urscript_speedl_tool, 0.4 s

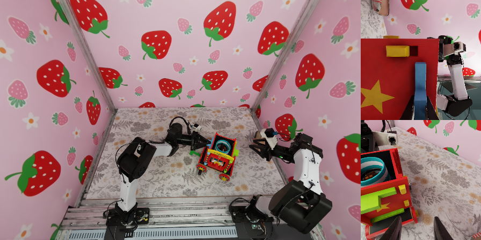R 381 628 403, -65 43 63, 69 -1 72, 41. L 156 663 430, 99 -1 -17, 0 -100 1, 12. Camera 863, 1 74 67, 100 -1 0

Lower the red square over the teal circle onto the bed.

speedl(in_tool([0.000, 0.000, 0.000, 0.00, 0.00, 0.00]), a=5) # right
rq_move(147) # right
speedl(in_tool([0.000, -0.004, 0.001, 0.00, 0.00, -0.01]), a=5) # left
rq_move(255) # left
